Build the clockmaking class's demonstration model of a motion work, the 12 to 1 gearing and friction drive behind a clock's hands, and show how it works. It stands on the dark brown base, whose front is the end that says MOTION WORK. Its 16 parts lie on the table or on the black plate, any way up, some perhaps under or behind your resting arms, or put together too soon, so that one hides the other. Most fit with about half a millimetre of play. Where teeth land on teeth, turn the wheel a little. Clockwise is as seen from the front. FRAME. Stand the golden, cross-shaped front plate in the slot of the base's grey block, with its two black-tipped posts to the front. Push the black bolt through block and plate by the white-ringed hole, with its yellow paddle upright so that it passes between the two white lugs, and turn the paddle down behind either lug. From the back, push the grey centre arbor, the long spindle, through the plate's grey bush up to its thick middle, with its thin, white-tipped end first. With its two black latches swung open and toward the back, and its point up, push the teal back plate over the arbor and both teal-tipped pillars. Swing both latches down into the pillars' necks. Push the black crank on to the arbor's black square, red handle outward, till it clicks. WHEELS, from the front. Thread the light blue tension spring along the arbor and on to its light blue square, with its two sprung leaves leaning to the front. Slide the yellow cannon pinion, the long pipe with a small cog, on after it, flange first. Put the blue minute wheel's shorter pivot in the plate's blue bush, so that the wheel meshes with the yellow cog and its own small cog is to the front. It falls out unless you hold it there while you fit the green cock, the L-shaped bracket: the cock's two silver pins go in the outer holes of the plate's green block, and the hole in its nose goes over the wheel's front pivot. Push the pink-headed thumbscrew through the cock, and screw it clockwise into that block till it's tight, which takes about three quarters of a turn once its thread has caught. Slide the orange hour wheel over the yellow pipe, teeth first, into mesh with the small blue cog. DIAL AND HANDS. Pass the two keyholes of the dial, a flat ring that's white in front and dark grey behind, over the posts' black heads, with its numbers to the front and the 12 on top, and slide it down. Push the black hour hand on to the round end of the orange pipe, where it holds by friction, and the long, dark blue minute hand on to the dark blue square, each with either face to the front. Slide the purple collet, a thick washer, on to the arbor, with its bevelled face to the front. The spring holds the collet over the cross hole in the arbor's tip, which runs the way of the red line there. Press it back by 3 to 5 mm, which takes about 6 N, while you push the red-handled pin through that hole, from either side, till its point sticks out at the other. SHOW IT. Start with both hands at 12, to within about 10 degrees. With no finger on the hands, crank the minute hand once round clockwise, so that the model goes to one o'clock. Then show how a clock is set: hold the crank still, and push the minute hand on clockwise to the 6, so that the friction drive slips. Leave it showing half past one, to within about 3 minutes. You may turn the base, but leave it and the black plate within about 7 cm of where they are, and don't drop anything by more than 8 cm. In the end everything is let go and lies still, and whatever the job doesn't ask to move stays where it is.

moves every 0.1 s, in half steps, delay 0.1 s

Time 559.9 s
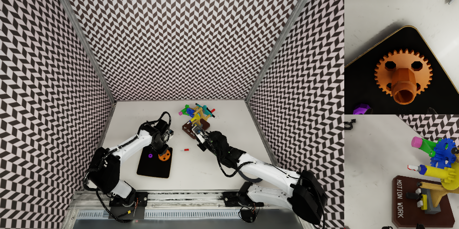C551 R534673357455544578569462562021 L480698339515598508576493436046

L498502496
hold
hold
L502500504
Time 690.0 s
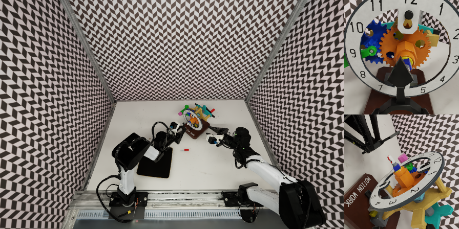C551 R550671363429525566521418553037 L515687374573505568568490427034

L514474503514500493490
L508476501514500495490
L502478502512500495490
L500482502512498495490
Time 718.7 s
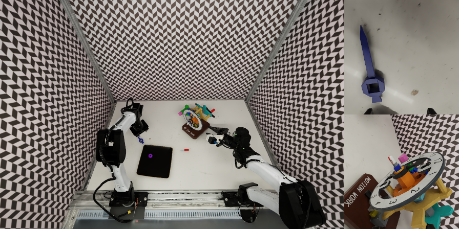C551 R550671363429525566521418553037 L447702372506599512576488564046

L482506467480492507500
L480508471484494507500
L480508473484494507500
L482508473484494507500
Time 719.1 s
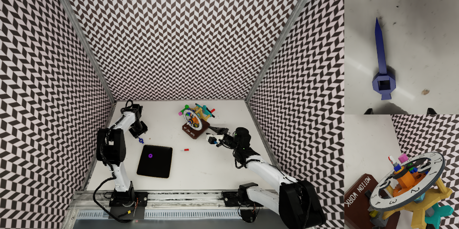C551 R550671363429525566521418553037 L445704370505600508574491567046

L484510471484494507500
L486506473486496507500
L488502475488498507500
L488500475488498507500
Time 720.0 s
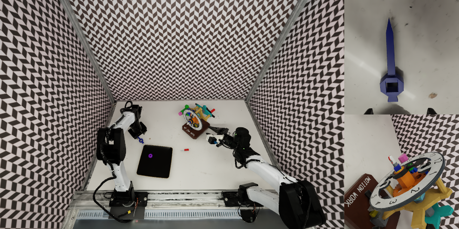C551 R550671363429525566521418553037 L444705368503600503573496569046

L497500490
L500500496
hold
hold
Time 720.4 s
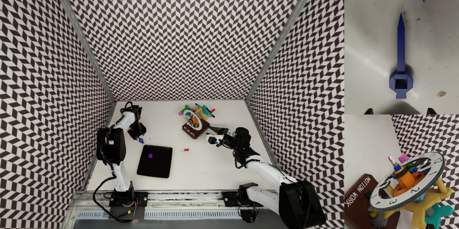C551 R550671363429525566521418553037 L443705366501600501573498569046

L502500504
L502500504
L502498504
L502498504
L502498504
L502498504
L502498504
L503510508
L501520510504500500500
L501530510
L500536506
L500540500
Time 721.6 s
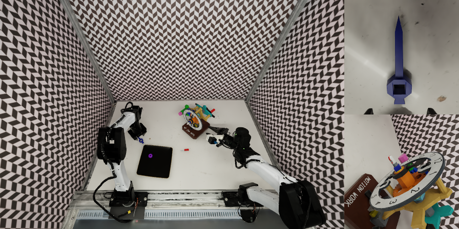C551 R550671363429525566521418553037 L443707367501600502573498569046

L500540500
L500534500
L500528500
L500526496
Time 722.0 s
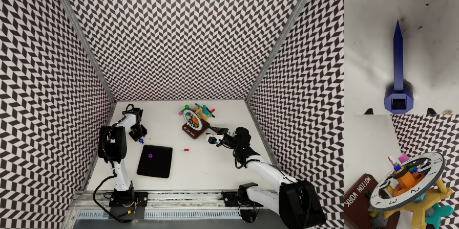C551 R550671363429525566521418553037 L443712367501600502573498569046

L500526494498500500500
L499526492
L499522492
L499516492
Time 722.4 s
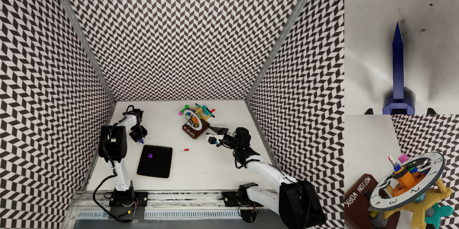C551 R550671363429525566521418553037 L443715367501600501573498569046

L500510494
L500510494
L500510494
L500508494
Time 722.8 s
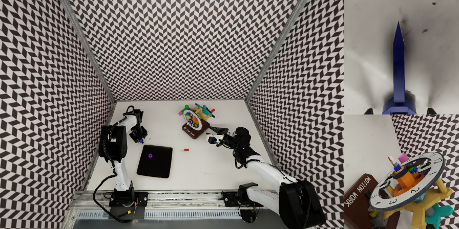C551 R550671363429525566521418553037 L443716367501600501573498569046

L500504496
hold
hold
hold
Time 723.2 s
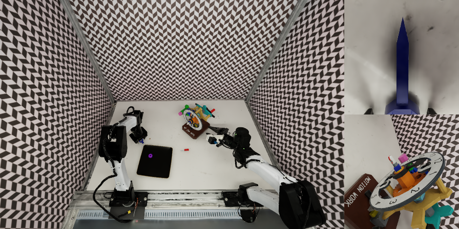C551 R550671363429525566521418553037 L443716366501600501573499569046

hold
L500498502
L500496502
L500496502
L500496502
L500496502
L500496502
L500496504
L500496504
L500496504
L500496504
L500496504
L500496504
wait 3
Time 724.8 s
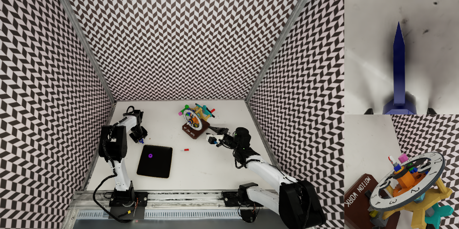C551 R550671363429525566521418553037 L443716367501600502573498569046

hold
L500500498500500500460
L500500498500500500460
L500500498500500500474
L500500500500500500474
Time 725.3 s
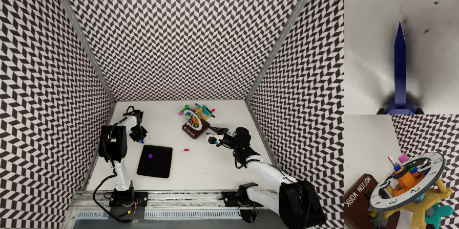C551 R550671363429525566521418553037 L443716367501600501573498569027

L500500498500500500474
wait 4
L500478500
L500454500
L513442517514508497490
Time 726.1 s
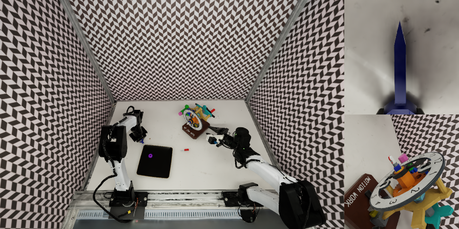C551 R550671363429525566521418553037 L443715367501600500573499569027

L529438536528514494490
L541450547539522491490
L554468554547528489490
L562484558549532486490
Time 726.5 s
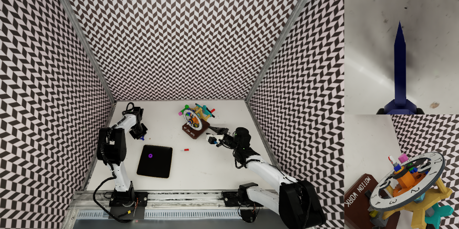C551 R550671363429525566521418553037 L447708371503599513576489564027

L565490564551534486490
L569484573557534486490
L574476579561536486490
L582468578563536486490
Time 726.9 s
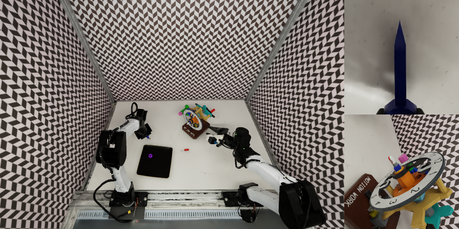C551 R550671363429525566521418553037 L455711375511595529584475549027

L586462580565536485490
L590458576567536485490
L591452570567534485490
L595444563569534485490
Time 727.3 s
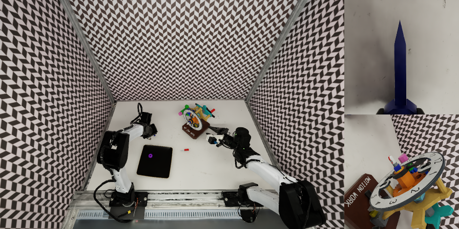C551 R550671363429525566521418553037 L466713381521586547588463529027

L596434559569534483490
L598428551571536481490
L597422543571534481490
L598418531571534481490
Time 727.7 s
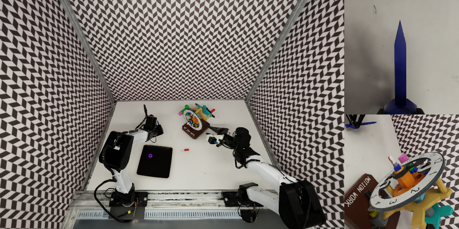C551 R550671363429525566521418553037 L479711385534571561588454505027

L598416521571534481490
L595412509571534479490
L592408501571534479490
L587406488569534477490
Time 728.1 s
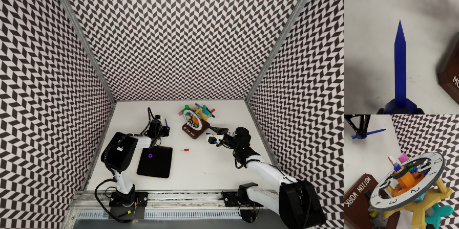C551 R550671363429525566521418553037 L492705384548552571584449481027

L585404478569534477490
L578402464569532477490
L575398455570532475490
L570392445570530475490
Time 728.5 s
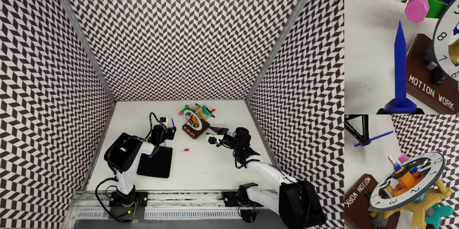C551 R550671363429525566521418553037 L503699379562531572575450457027

L566386439570530473490
L553396462559522478490
L541414485547516481490
L530434500535510485490
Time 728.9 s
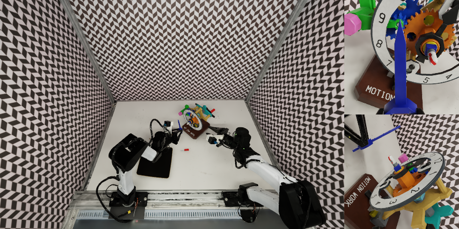C551 R550671363429525566521418553037 L512690372571511569566455440027

L526446506529508490490
L527446508525506490490
L528446506525506490490
L526452506523506490490
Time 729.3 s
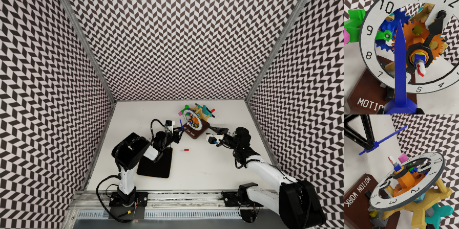C551 R550671363429525566521418553037 L514688374572507569564456437027

L522458504522506492490
L516460503520504493490
L512460499520504493490
L510460499520504493490
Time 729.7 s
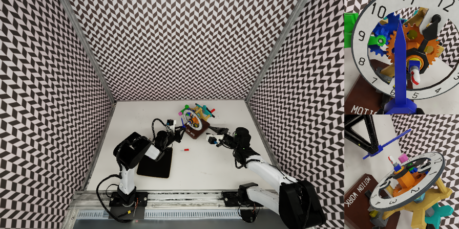C551 R550671363429525566521418553037 L516688375573506568563456436027

L508462499520504493490
L508462499520504493490
L508462499518504495490
L508464499518504495490
